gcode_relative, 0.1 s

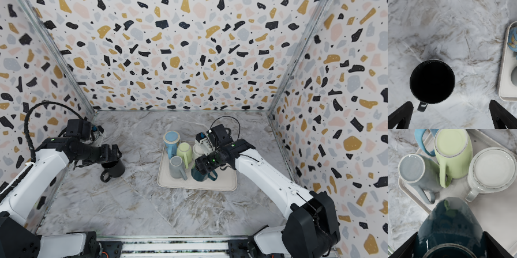R 291 -115 146, 28 37 -89, 57 -81 -15, 75. L 317 287 156, 40 -15 -90, 8 -98 20, 94. Camera -59 -55 792, 64 -2 -77, -1 -100 2

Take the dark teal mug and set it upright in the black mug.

T1 G91 G1 X-0.1 Y2.0 Z8.2 A3.5 B0.4 C-1.4 S34.6
T2 G91 G1 X-3.6 Y-10.7 Z4.0 A-3.2 B-0.8 C0.5 S94.6
